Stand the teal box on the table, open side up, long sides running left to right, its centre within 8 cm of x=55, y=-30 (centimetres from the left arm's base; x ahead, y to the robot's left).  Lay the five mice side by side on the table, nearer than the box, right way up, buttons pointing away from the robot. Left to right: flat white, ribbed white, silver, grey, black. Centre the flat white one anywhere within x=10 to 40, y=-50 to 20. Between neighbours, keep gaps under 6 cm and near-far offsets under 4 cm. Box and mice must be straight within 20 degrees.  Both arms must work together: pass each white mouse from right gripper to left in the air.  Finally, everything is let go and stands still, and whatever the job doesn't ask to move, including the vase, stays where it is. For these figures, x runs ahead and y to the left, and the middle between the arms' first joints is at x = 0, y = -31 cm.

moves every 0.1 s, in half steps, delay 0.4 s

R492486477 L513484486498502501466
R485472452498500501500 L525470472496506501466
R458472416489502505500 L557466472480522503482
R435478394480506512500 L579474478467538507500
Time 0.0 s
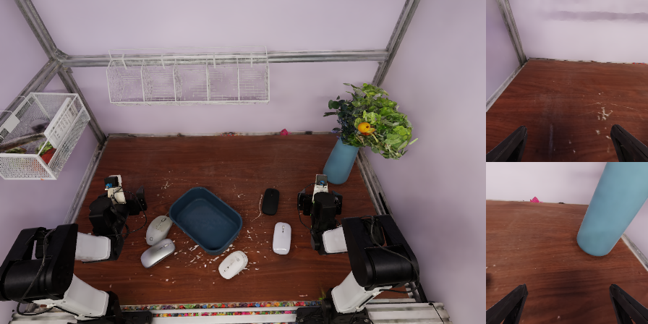C551 R568700384519538590598486485088 L402693381492528596600498508089

R422506376465510516500 L603500488444556509500
R428538362450516516500 L620520491430570511500
R436556354441522512500 L637536485420582510500
R438548353443526512500 L647542476415590509500
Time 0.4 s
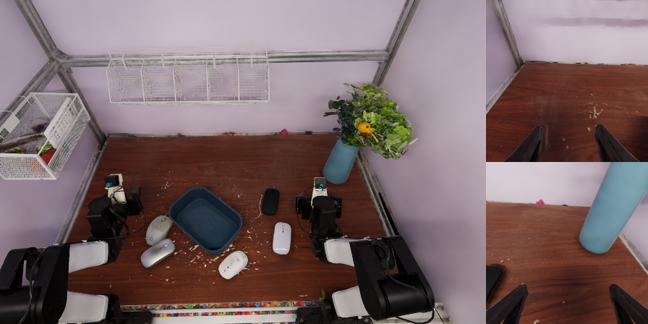C551 R562694377516538591598487488088 L406687378498529596600499503055

R449536361451530510500 L647554467418588504500
R462530370460532507500 L643554460423584501500
R490534405473532499500 L608556455444558499500
R508534440487530497500 L576550460464536498500
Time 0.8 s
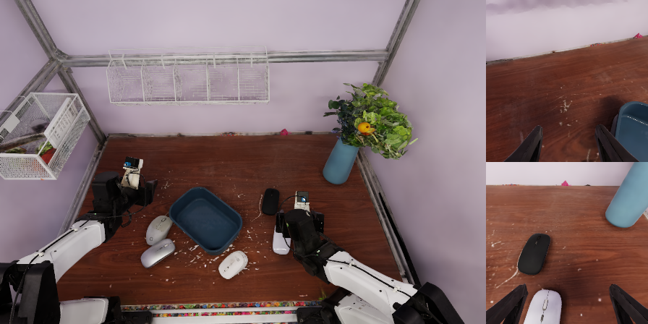C551 R542694358506555583600496496088 L424682382524552582596501471055

R524518473497526497500 L538534465481518497500
R521498492504520499500 L517514481491510498500
R516488500508514498500 L509506489495506497500
R514486504507510496500 L507506490495506497500
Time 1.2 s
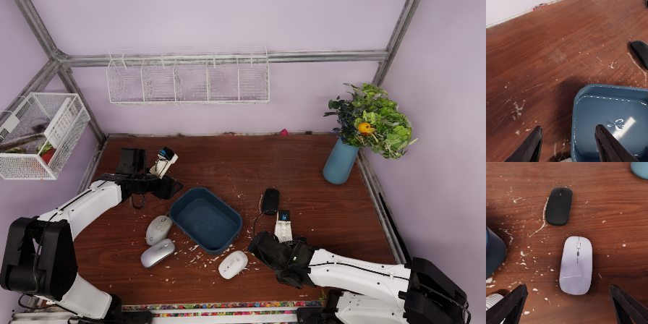C551 R530701339506572569600498493088 L444689383547574548580488441055

R512486505507508496500 L508504492495506497500
R512486505507506494500 L508506492495506497500
R507488504505504495500 L505504495
R503490503 L503500497
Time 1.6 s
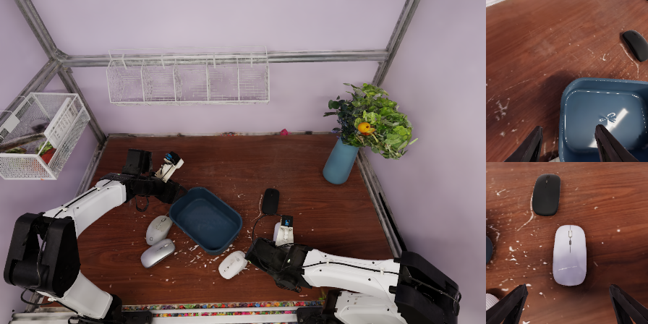C551 R532703337511574567599499485088 L446691380549576543577485438055

R501494502
L501496502
L501494504
L499494504
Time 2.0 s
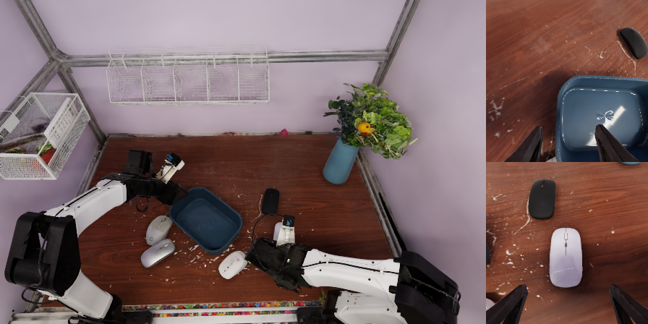C551 R533702337514572568598498483088 L447692379550577540576483437055

L499494504
L499496504
hold
hold
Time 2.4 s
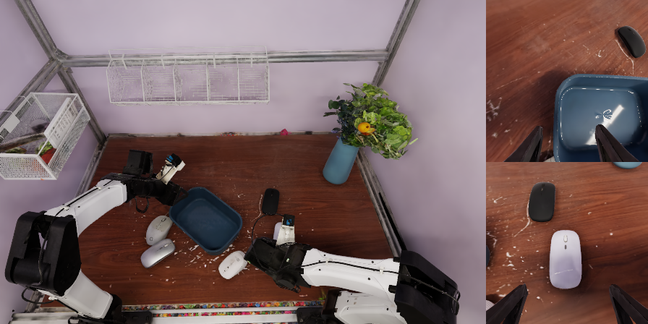C551 R533701338515571569598497482088 L447692379551577539575482437055

hold
R501516510 L504522513
R502530520 L508544527
R503552532 L514574536
R505574540 L520592540504502501500
R503578534 L520580534506500500500
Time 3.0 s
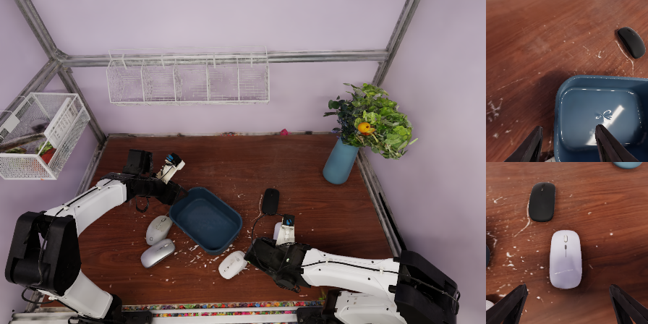C551 R533701338515571569598497482088 L447692379551577539575482436055

R494572531500492506500 L517566522506500500500
R487550522503492510500 L510542512506498500500
R486536518503494510500 L505526509506498500500
R489522513503494510500 L501518504
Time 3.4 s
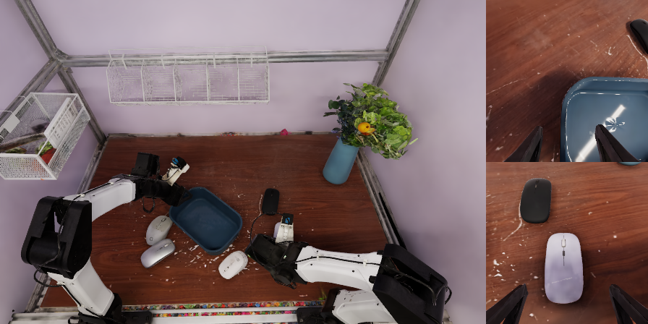C551 R535709342518571568598494480088 L449703383551578537575481436055

R496518507500496506500 L498516499
R502516501 L498516494
R503516497 L498518492
R505516496 L498516492
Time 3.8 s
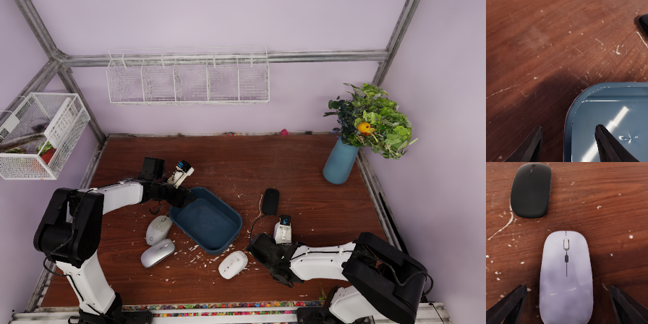C551 R534716345516571569598495482088 L451709386552576538574483435055

R507516494 L497512497
R507516494 L496506501
R507512494
R505508496
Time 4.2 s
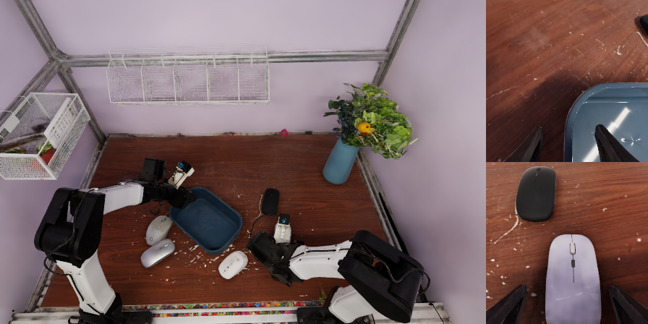C551 R533716347514570570598497482088 L451710386552576539574483435055

R501504498
hold
hold
hold
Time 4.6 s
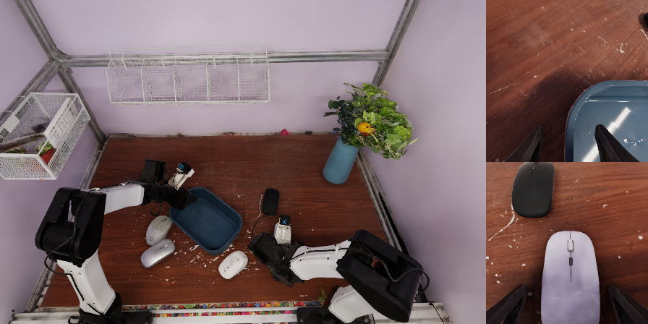C551 R534718346514571569598497483088 L451711386551577539574483435055

R500500500500500500460 L499500498500500500460
R500498500500500500460 L499498498500500500460
R500482500500500500460 L499498498500500500464
R502464499500500500460 L499496498500500500484
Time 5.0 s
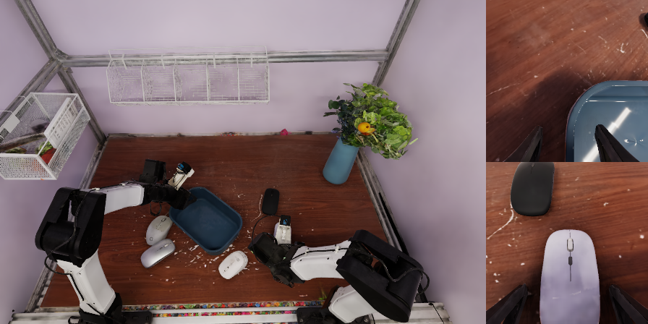C551 R534718346514572569599497483088 L451711386551577539575483435055

R490434501502498499460 L500470500500500500495
R475408507504496499460 L500444500500500500495
R444400514507488496490 L500408529499478502495
R425408513507478490490 L500374558497458505495
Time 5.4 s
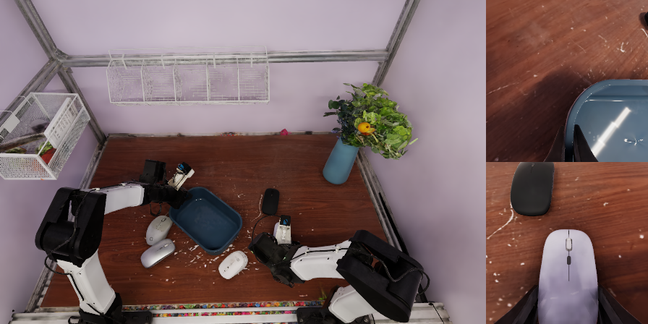C551 R534718346514572568599497483057 L451711386551577539575483436006

R411426510509470481490 L502372612503430503495
R406436514512468476490 L495394640504408501495
R399444518516466475490 L486450651503394497495
R394444521519464478490 L478508652500390492495
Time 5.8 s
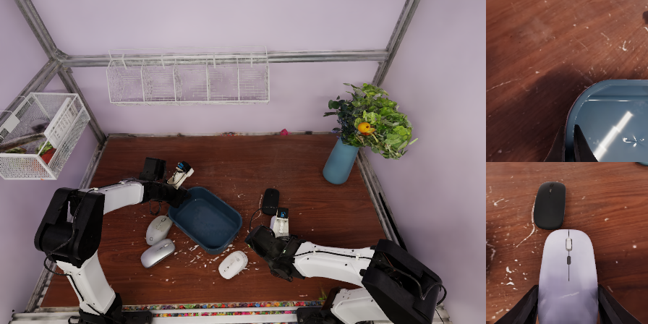C551 R528707347509571570599500487057 L450708387547580538578483439006

R389444525519464480490 L473558620498418494495
R383444526520464482490 L474572594501446496495
R377442528521464486490 L480556562505470496495
R378444526522464488490 L494530547513484494495
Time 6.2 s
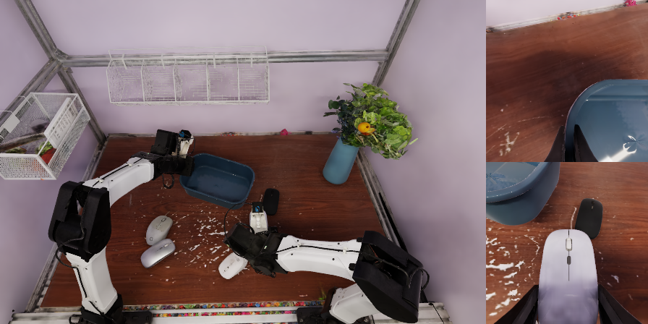C551 R512700348502569572599491506057 L453693409528577557595487472006

R390446524520470490490 L496500538517490495495
R400450522519476493490 L493500529513494496495
R420454518516484498490 L493500521510494497495
R435458514513492501490 L494498516508496498495
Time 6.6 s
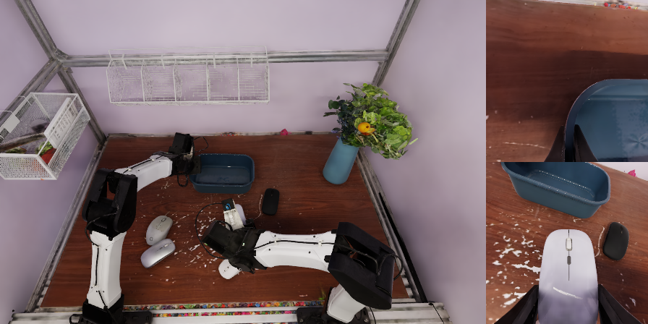C551 R494695351494566575595480525057 L451710419512581557599486498006

R459464509511496503490 L491498513506496498495
R473468508509500504490 L493498512504496499495
R485474504507502502490 L493498510
R485474506507502504490 L493496510
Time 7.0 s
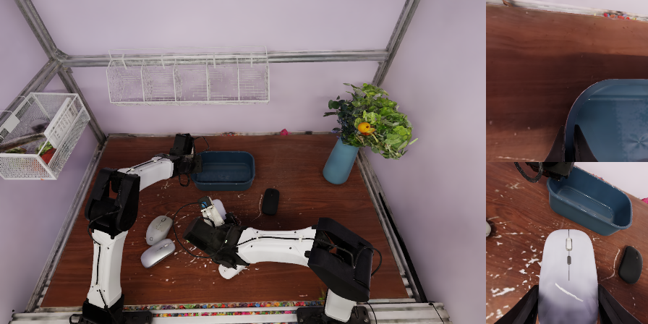C551 R481692353487563577590474536057 L452711421512579561599485499006

R485474506507502504490 L493496510
R487476506507502504490 L492496508
R489478505507502502490 L494498508
R492486502 L497496505
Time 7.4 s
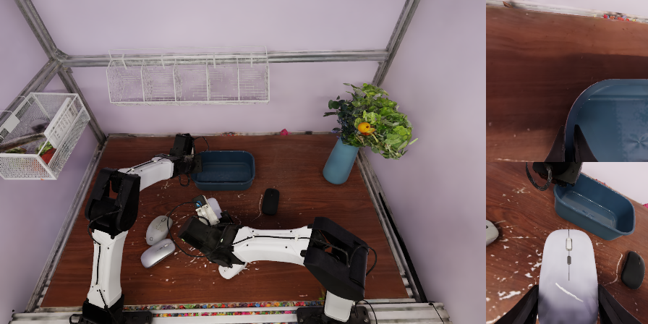C551 R478691354486562577589474537057 L452711422512578561599485499006

R496494501 L499496504
L501496502
L501496502
hold
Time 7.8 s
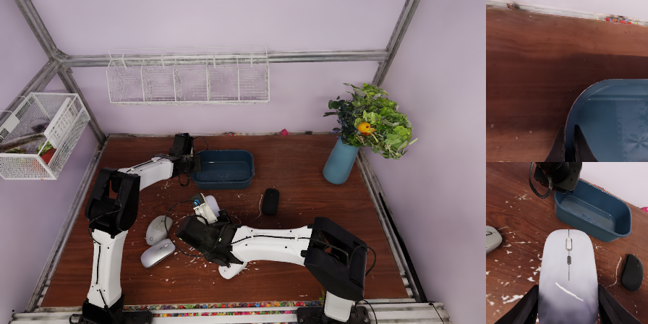C551 R476688354486560579590474536057 L451711422512577562599485500006

hold
hold
hold
L502496499500500500540
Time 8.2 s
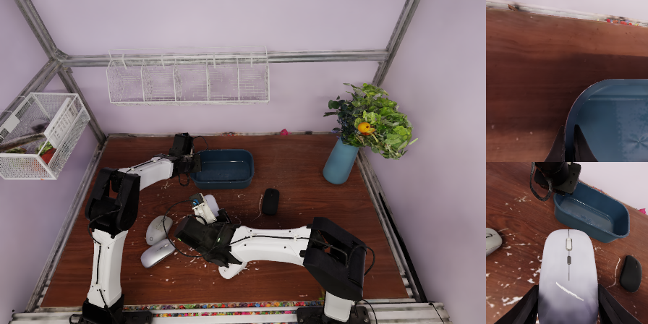C551 R476688354486559579590473535057 L450711423511577562599485501006

L502496499500500500540
L501468498500500500540
L501442496498502501540
L509406464488502493538
L519374433478504487519
L534370383456504477500
L547378348440502471500
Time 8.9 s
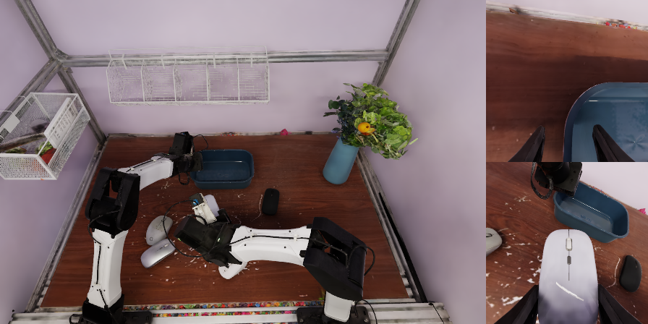C551 R476688354486559579590473535057 L451710423511577562599485501060

L555412317423500470500
L560452290409498471500
L559482274398492478500
L554486269396488483500
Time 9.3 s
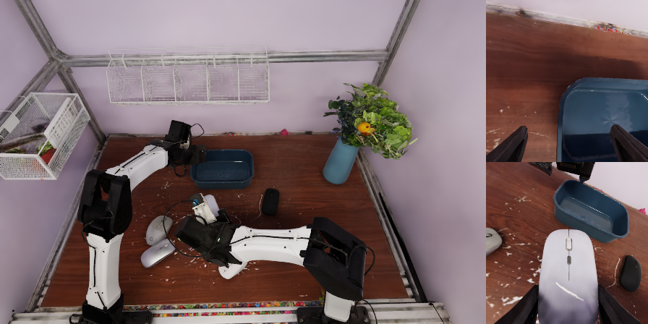C551 R476688354486559579590473535057 L451698419514582556598481504088

L552488278407486488500
L551496289417484494500
L542512324441488498500
L534516355462492498500
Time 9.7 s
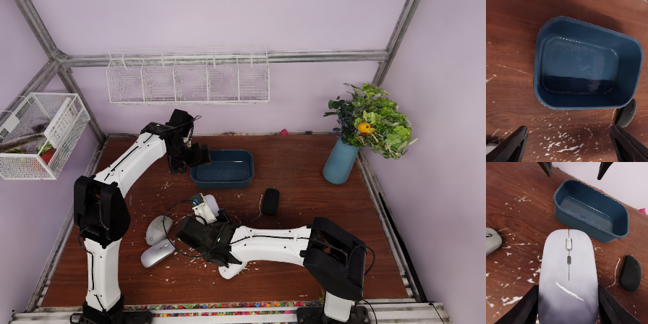C551 R476688354486559579590473535057 L461685395526594524594470516088

L523510402481494497500
L516502439491496496500
L512494468496498495500
L508492475
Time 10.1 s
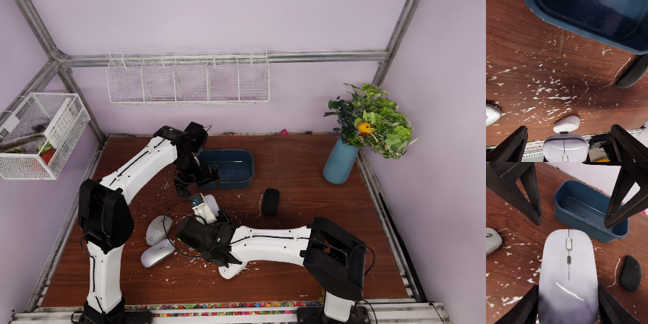C551 R476688354486559579590473535057 L469687370528596492592476531088

L503488472
L502488470
L500488469
L500488469
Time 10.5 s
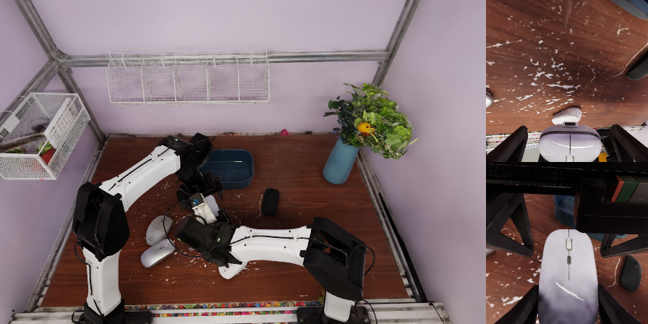C551 R476688354486559579590473535057 L471689363528595488591478535088

L501488475
L501490481
L498498486
L495504491
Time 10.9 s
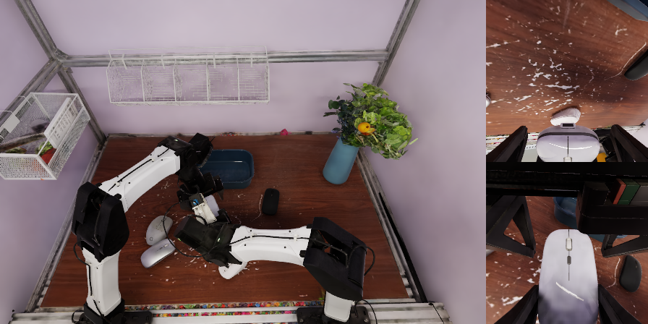C551 R476688354486559579590473535057 L472689363529595488591477535088

L496504495
hold
hold
hold
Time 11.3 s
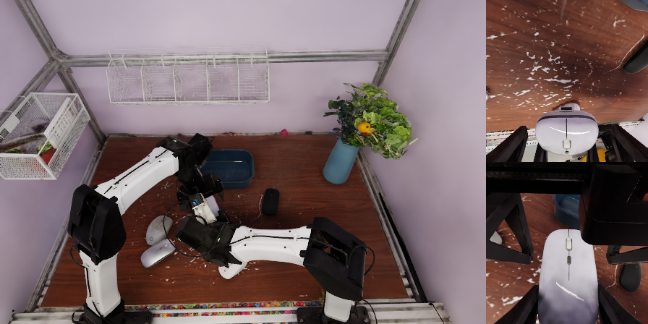C551 R476688354486559579590473535057 L472687360530594487591476535088

hold
L499502502500500500460
L501502502500500500460
L501502502500500500460
L498502501501500502460
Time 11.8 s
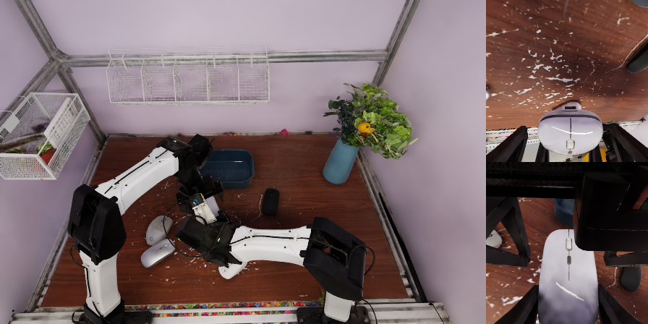C551 R476688354486559579590473535057 L472688360530594486591476535088

L498502501501500502460
L498502501501500502460
R502500499500500500532
R502500499500500500532
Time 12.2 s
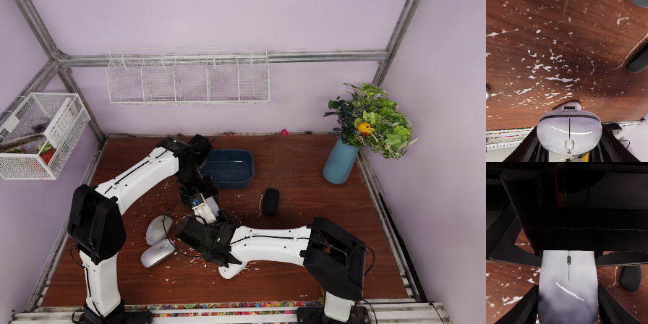C551 R476688354486559579590473536057 L472688360530594486591476535057

R508488477500500500528 L477502521
R516474454 L455502540
R561480475487510499500 L409516546497510505490
R608484507477522500500 L366530548492516508490
